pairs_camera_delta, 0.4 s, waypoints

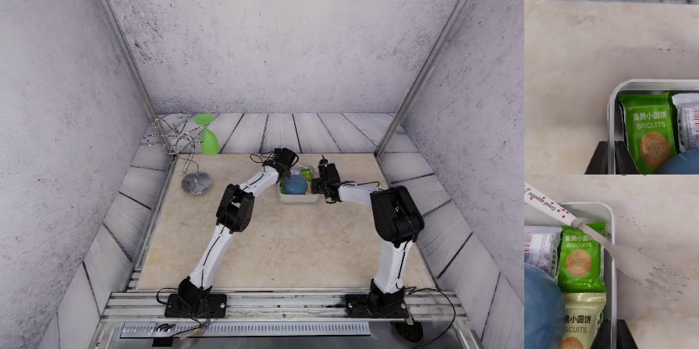R 263 46 1034, -3 -5 100, 100 2 3, 4. L 78 -1 1075, 4 4 100, 100 -4 -4, 4. Camera 882, 0 -65 -76

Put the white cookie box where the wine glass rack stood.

R: position x=-1 y=+29 z=+17 rotation rx=-4.7 ry=+0.3 rz=-0.7 grip=-4 | L: position x=-8 y=+27 z=+19 rotation rx=-3.7 ry=-2.3 rz=+2.8 grip=-4
